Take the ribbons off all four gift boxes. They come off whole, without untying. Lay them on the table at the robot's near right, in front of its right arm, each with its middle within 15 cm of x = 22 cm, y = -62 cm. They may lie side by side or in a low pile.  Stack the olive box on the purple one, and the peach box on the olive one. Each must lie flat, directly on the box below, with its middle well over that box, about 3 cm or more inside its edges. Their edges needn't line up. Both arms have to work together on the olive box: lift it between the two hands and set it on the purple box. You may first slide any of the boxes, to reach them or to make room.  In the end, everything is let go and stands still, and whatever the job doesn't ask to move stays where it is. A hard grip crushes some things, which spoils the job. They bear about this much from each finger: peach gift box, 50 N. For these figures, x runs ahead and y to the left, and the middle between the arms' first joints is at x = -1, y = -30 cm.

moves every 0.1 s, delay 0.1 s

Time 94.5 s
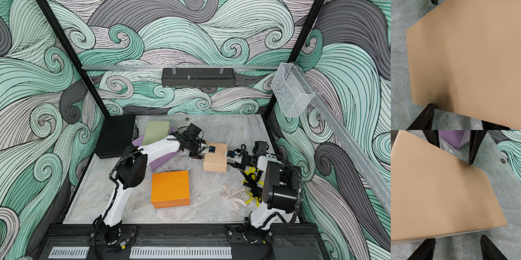C550 R546707373432557545526461588057 L514706380557580519480536409056

R496522494498499502500 L506512498502498498500
R496520493498499502500 L506512498
R495517492498499503500 L505512497
R495515492498499503500 L505511496
R497512491497499503500 L503510496
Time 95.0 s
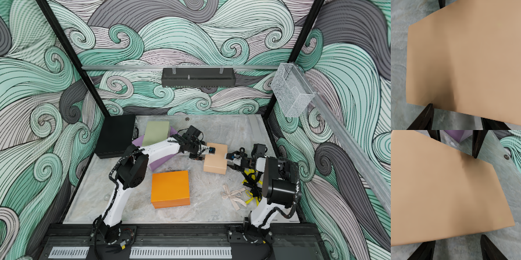C550 R546711373432557546526460588057 L514708381558578522482538409056

R499511490497499503500 L501509496
R503510488496499503500 L496509497
R507510487496498503500 L492508498
R506510487496498503500 L491508498
R506510488496499503500 L488511499498502501500
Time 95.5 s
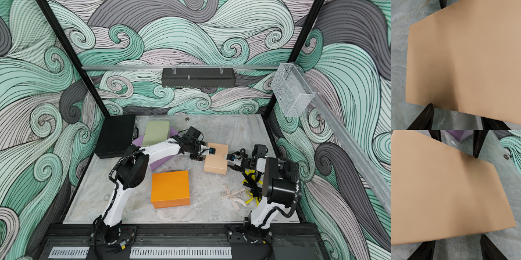C550 R547712372432557546525459588057 L516708380560577522482539410056

R506510490496499503500 L485513502499502502500
R507510490496500502500 L483516503499504503500
R508510491496500502500 L481519504499504504500
R509509491496500502500 L478522505499504505500
R509509493496501501500 L478523506499502505500
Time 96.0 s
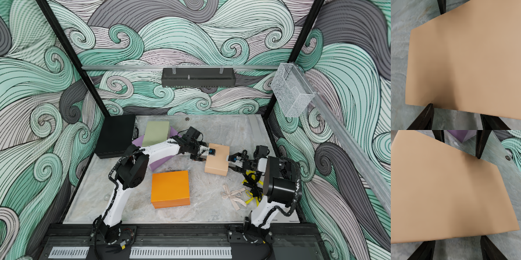C550 R548712371430556545525460588057 L517708379564575518479540411056

R508509494496501501500 L477524507499500506500
R507509494497501500500 L475525508499499507500
R507509495497502500500 L475526508498498508500
R507509495497502500500 L475527508498497508500
R507509495497502500500 L474527508498497509500
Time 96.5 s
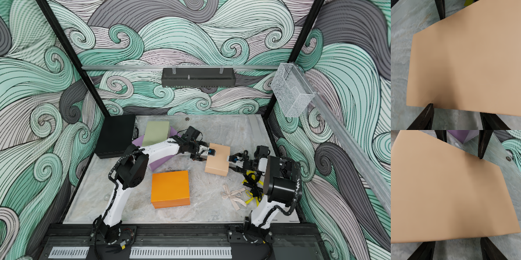C550 R548712371429555544524460589057 L517707379566573516476541412056

R507509495497502500500 L476526507498496508500
R506508495497502500500 L481522506498497507500
R504507495497501499500 L484519506499496507500
R502506495497501499500 L487516504499497506500
R501505496 L491512502499497505500
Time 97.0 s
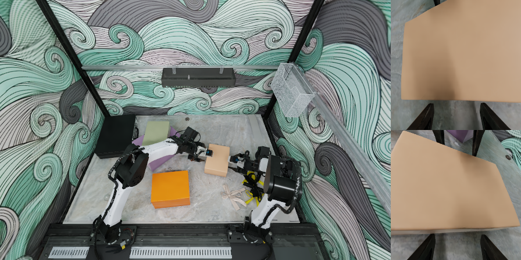C550 R549713370429555544525462589057 L513712380563576516475539412056

R501505497 L495506501500498503500
R501504498 L498502502
R502504498
R502503500
R502502500
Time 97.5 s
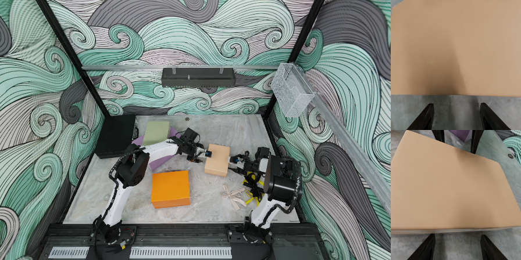C550 R549714369429555543526463589057 L512714380560578517475538411056

hold
hold
hold
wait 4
R496499507500495500500 L508499497500496500500
R493499513500490500500 L516499493500492500500
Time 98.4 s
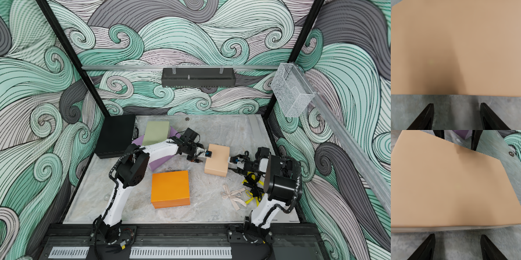C550 R549715369429557543525464590057 L511714380560578517476538411056

R489498515501490500500 L519499493500493500500
R485495511503493500500 L520499493500495499500
R483494504502495501500 L516499497
R485494503502497501500 L513497502
R488494503 L512495502
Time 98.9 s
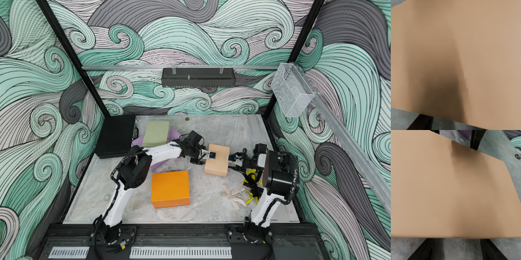C550 R547716373428558538519463591057 L515715378557579520482536408056

R490494503 L512492501502500498500
R491494503 L511490499503501498500
R492494503 L512490497503502497500
R491493503 L512488497503502497500
R491491503 L512487497502502497500
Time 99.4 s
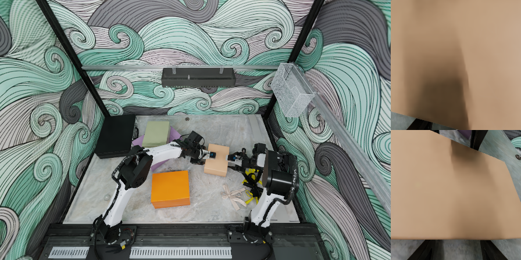C550 R547716373428558538519463591057 L515716378556580521483536408056

R492487503 L512483497502502497500
R492482503 L512478497502502497500
R492474504 L512470497502502497500
R492466505502498502500 L512462498503502497500
R493459506503498502500 L513454499503502496500
R493456506503499502500 L513448499504502495500
R493465504503499502500 L513453497504503495500
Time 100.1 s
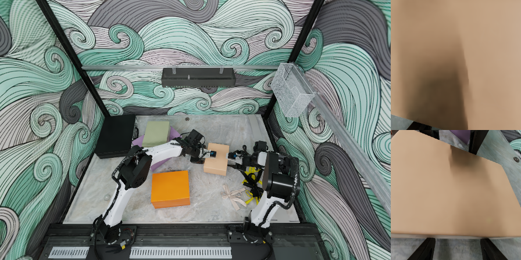C550 R547710373428558537519465592057 L515712378555581520483534408056

R493475503502499502500 L512459496504503495500
R493482504502498502500 L511462496504503495500
R493484505503498502500 L512463496505503494500
R493484506504498501500 L513462498505503494500
R493485506504498501500 L514462498505503493500
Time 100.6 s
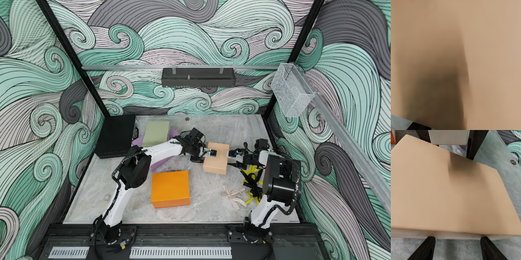C550 R546707372427558536519466592057 L514711378554582519482533407056

R494485506504499501500 L513464499505503493500
R495488504503499501500 L513470499505503494500
R495493501 L513481498503503495500
R495498500 L512492497502503496500
R494500498 L512498497501503496500
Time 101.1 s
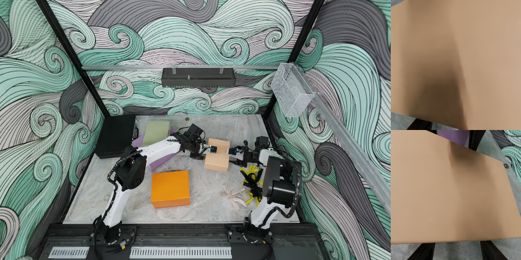C550 R547703375428558539519462591057 L515703378555580522483537409056

R494501498 L511498497501503496500
R495500498 L511498497501502496500
R495500498 L511498497501502496500
R495500498 L511498497501502496500
R495500498500498502500 L511498497501502496500
R495500497500498503500 L511498497501502496500
R495500497500498503500 L511498497501502496500
R495500497500498503500 L511498497501502496500
R495500497500498503500 L511498497501502496500
R495500498500498503500 L511498497501502496500
R485489500499498503500 L501488499501502496500
R476477502500497503500 L492478500501501496500
R467464504500496503500 L483466501501500496500
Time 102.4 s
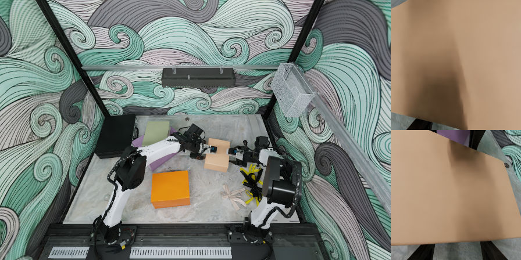C550 R545702375429559539518463591057 L513702379555581522483537409056

R463455505500495503500 L478457501500499496500
R462453504499495504500 L477454500500499496500
R463456502497495504500 L478457498499499496500
R464458501496495504500 L480459498498500496500
R464457501496496504500 L481458498498500496500
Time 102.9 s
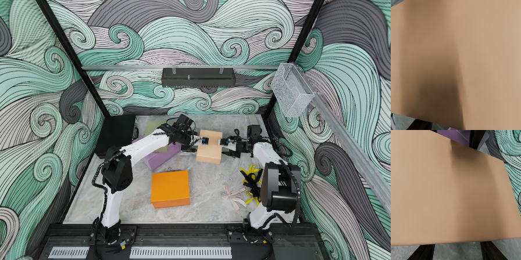C550 R534686379427558537514460590057 L502686381554580527488539409056

R464456501496496504500 L480457499498501496500
R463456500496496504500 L480457498497501496500
R462458501497495504500 L478459498497501495500
R460462501496495504500 L476462497496501495500
R456470502495495503500 L473470497495501495500
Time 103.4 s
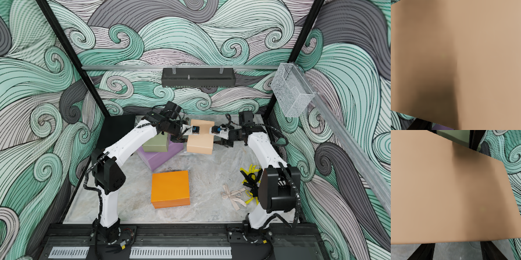C550 R520666383426557535510458590057 L488666384552579532492542410056

R454478504495495503500 L471476497495501495500
R453489506494495502500 L470484498494501495500
R454495507494495502500 L470488498494501495500
R454499509495496502500 L471491500495502494500
R454501509496496501500 L471493500496502494500
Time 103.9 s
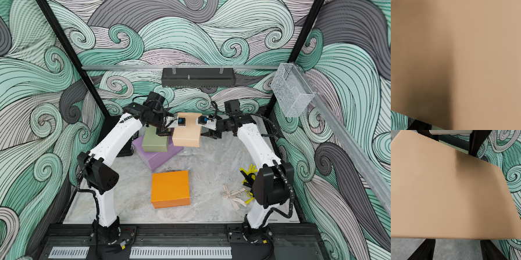C550 R504656385423557530506460592057 L472658386550580533496540409056

R454504509497496501500 L471496500497502494500
R453506510497496501500 L470498501497502494500
R453510510497496501500 L470502501496502494500
R452511511498496500500 L470506501496502494500
R452512511498496500500 L470508501495502494500
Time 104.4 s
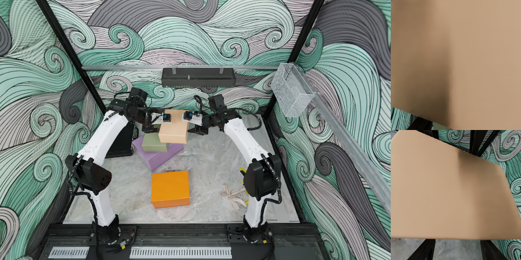C550 R488655388422557527504462593057 L456655388548580536499542409056

R451511511499495500500 L469508501495501494500
R452510510499495500500 L470507500495502493500
R452510509499495500500 L470508499495502493500
R454512507499496500500 L473510497494502493500
R457515506499496500500 L475513496494502493500
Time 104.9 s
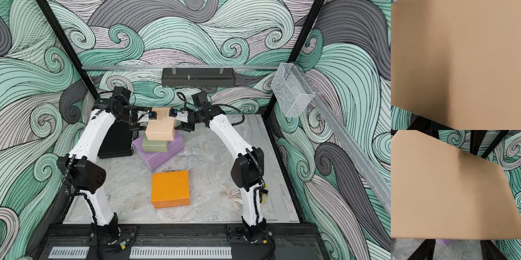C550 R472654393421557524501462592057 L440654392547579539502544410056

R465522504498496500500 L483520494493503493500
R472528503498497500500 L490525493492503493500
R480530503 L499526493493503493500
R485529504 L503524495495503493500
R486527505502497501500 L504521494495503494500
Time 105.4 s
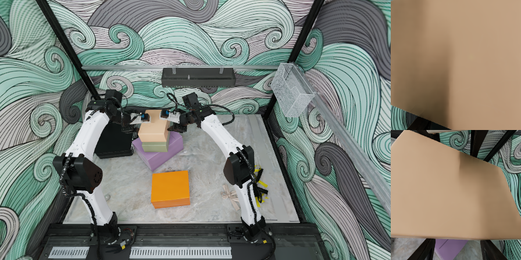C550 R465660392422558521500465594057 L434661392547580537502541409056

R487523505503497501500 L505517494496502493500
R488517504504497502500 L504512494496502493500
R489513504504497502500 L503510494496502493500
R496509503504497502500 L497508494495502493500
R502504502504497502500 L491508494495502493500
